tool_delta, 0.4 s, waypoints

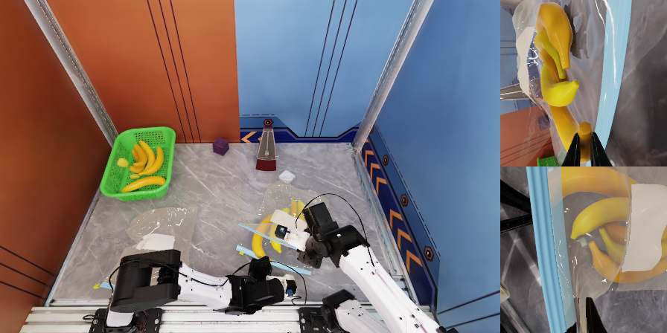R 159 763 311, -19 93 30, 39 -21 89, 7. L 47 842 303, 32 51 80, -15 86 -49, 10. Camera 880, 0 76 65, 100 0 0

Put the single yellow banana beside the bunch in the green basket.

R500500500500500500493 L496512364501500474490
